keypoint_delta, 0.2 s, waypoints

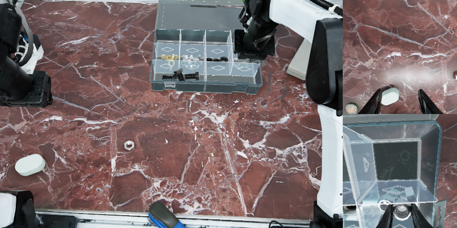R 209 666 595, -3 98 22, 100 4 -6, 23. L -291 565 386, 2 96 28, 100 0 -5, 49. Camera 708, 0 85 53, 100 0 0

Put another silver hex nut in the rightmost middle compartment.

R498501498495499502505499502 L500501500506499499497500499
